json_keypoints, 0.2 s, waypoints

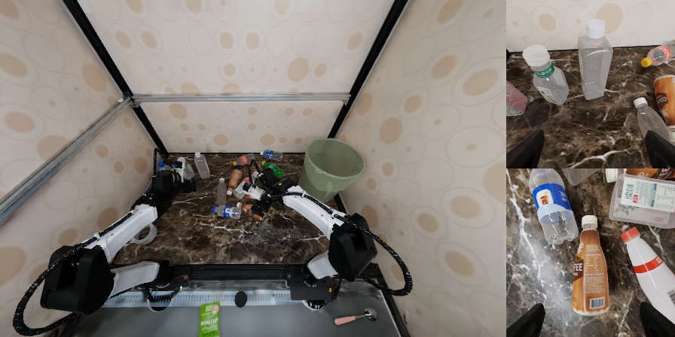R 279 -88 128, 20 38 -90, 89 -46 0, 91. L 396 264 178, 86 -9 -51, -11 -99 0, 94. Camera -59 -59 799, 64 -1 -77, -1 -100 1
{"right": {"points": [255.4, -133.8, 236.5, 230.0, -63.0, 127.9, 328.3, -113.7, 128.2]}, "left": {"points": [292.8, 275.1, 238.2, 389.8, 207.8, 177.4, 401.7, 321.1, 177.7]}}

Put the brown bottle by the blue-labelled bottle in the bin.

{"right": {"points": [266.1, -123.5, 206.9, 241.0, -53.2, 98.0, 338.7, -103.5, 98.5]}, "left": {"points": [293.0, 276.2, 237.5, 389.5, 207.0, 177.6, 402.6, 321.1, 177.0]}}
